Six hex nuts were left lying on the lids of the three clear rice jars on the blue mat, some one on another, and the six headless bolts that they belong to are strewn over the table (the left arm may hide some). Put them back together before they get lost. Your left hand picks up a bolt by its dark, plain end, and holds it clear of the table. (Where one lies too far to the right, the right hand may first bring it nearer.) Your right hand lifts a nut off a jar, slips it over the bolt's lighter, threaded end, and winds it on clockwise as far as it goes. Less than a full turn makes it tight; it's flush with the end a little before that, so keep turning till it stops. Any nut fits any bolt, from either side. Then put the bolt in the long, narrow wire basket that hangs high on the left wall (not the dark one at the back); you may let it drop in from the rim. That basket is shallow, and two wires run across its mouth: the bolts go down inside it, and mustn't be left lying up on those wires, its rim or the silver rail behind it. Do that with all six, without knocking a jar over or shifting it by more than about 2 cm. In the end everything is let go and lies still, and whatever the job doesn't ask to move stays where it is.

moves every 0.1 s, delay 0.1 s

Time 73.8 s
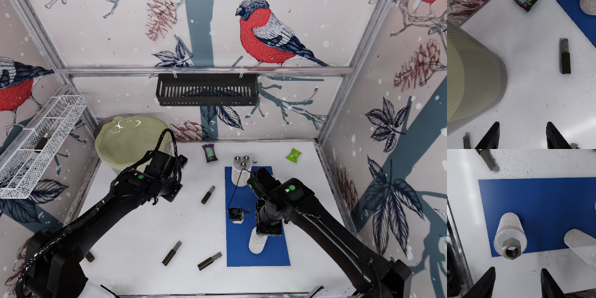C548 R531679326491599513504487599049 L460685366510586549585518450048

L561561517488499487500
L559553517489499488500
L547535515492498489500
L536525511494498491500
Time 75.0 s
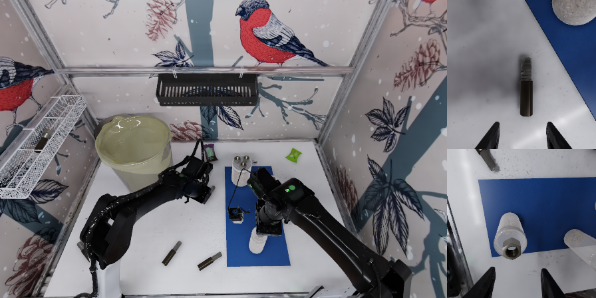C548 R531679326491599513504487599049 L481707372522590537587499451048

L501504499
hold
hold
hold
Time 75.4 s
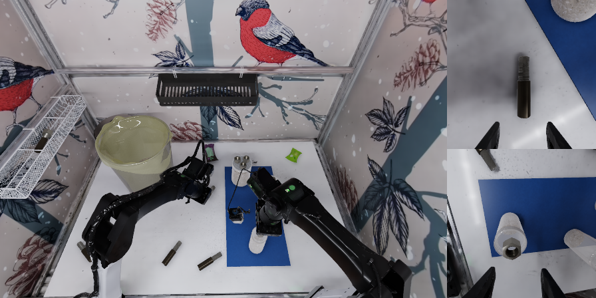C548 R531679326491599513504487599049 L481708372522591536587498451048

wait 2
R500505499498500499500 L500504500499500500500
R500509498497500498500 L501507501498500501500
R501518497493500495500 L502516502497500502500
R501526497490500493500 L502524503496500502500
R500530498489500492500 L502529502494500503500
R500530498489500492500 L502529502495500503500
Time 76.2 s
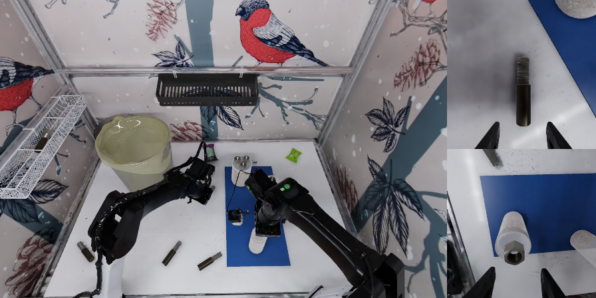C548 R532686325496600505503495600049 L482715373520593532587498451048

R500522499492500494500 L502524503496500502500
R499516499494500496500 L501521502496500502500
R499510499496500498500 L502515503497500502500
R499506499 L501511502
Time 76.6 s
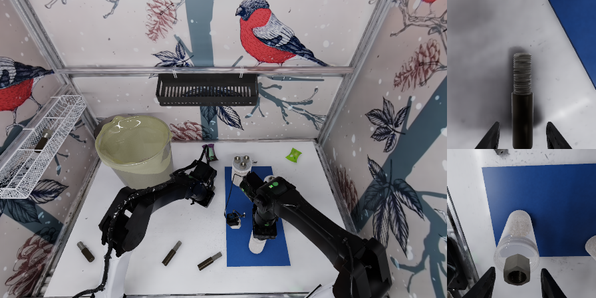C548 R532691325501600499503501600049 L483722375518594528587498451048

R499505500 L499507499
R500504500 L498504497
R500504500 L498503497
R500504500 L498503497
R500504500 L498503498
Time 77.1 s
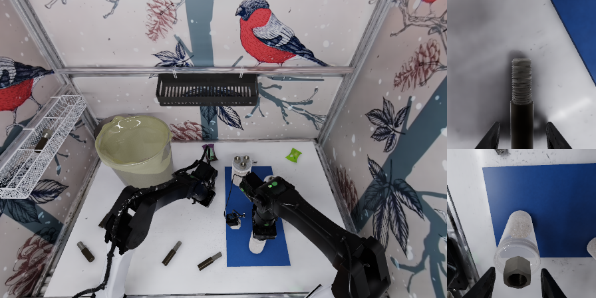C548 R532691325501600498503502600049 L483723375518594528587498451048

L498503497
L498503497
L498503498
L498503498
L498503498
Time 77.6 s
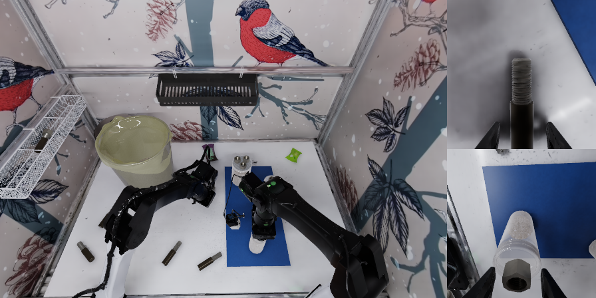C548 R532692325502600497503503600049 L483723375518594528587498451048

L498502498
L498502498
L498502498
L498502498
L498502498
L498502498
L498502498
L499502498
L499501498
L499502498
R500500500500500500460 L499502498499500500460
R500500500500500500460 L499501498499500500460
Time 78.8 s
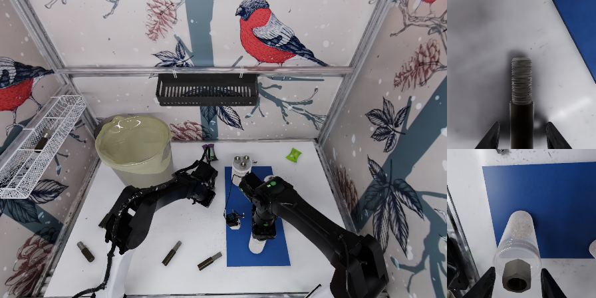C548 R532692325502600497503503600031 L483723375517594528587499451030

R500500500500500500469 L499502498499500500471
R500499500501500500475 L500501498499500500480
R500500500500500500475 L500501498499500500480
R500500500500500500475 L500502498499500500480
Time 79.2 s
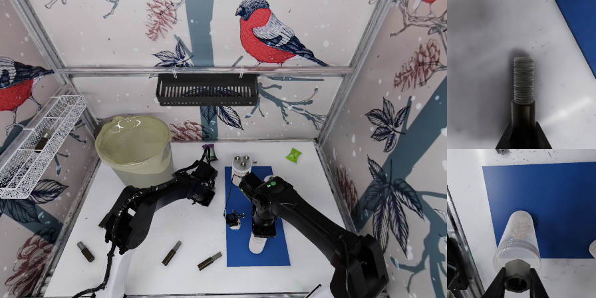C548 R532692325502600497503503600026 L483723375517595528587499451021

R499492500503500502490 L500494499501500499490
R499485500506500504490 L500487499502500498490
R492471502514496510490 L497467495505506496490
R485457503521492516490 L494448492508511495490
R470453506529483523490 L487426484513528494490
R456456507533474526490 L486406486520542492490
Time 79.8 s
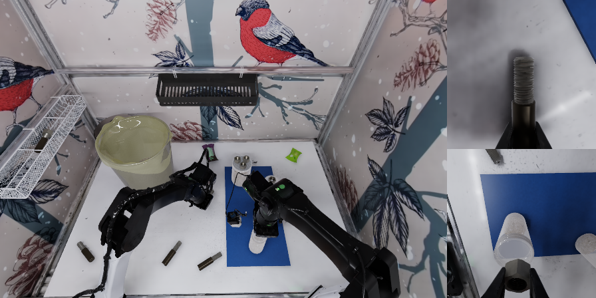C548 R530683326490599513500487599026 L480720367518596522582497444021

R443463510536468527490 L480393486528555490490
R434464515540465528490 L477392483534564490490
R429460518545464530490 L475400475540569492490
R426453520549464531490 L476407468544571494490
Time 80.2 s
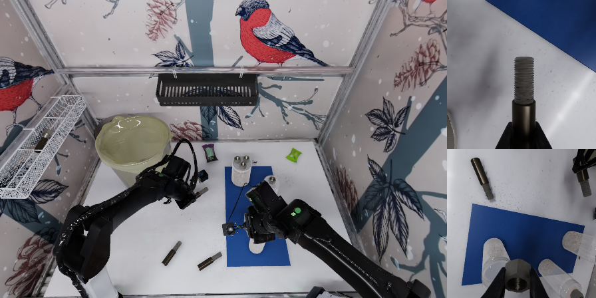C548 R515678326460586533476455586026 L469694360539588526545507411021

R424445521553466533490 L479413466548567496490
R422438521556468534490 L483415466551563496490
R425437519554472532490 L490429472545550496490
R429434518551476531490 L496442478538539496490
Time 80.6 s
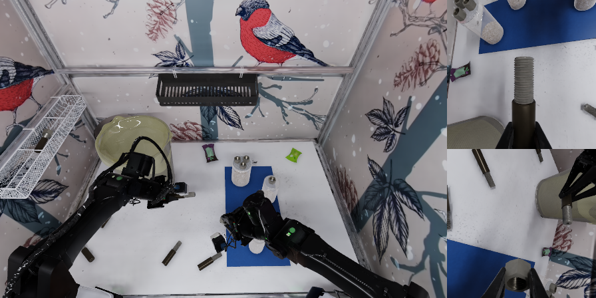C548 R496674330430556544468420551026 L460673350557576530493541409021

R438440519541484526490 L503461487526526496490
R448447517532489521490 L505472494518517496490
R462453512523494517490 L506476498514510495490
R472456508516497514490 L505476501512507495490
